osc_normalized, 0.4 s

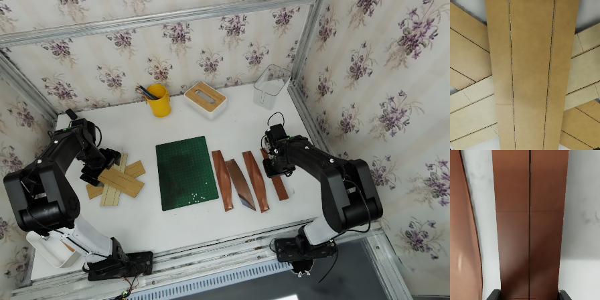R 274 -248 43, 14 -1 -99, 16 -99 3, 35. L 313 369 71, -1 0 -100, 86 -51 -1, 87. Camera -96 -36 877, 50 -3 -86, -9 -100 -1

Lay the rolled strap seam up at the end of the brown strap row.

[-0.009, 0.028, -0.104, 0.000, 0.000, 0.000, 0.32, 0.000, 0.000, 0.000, 0.000, 0.000, 0.000, -0.98]
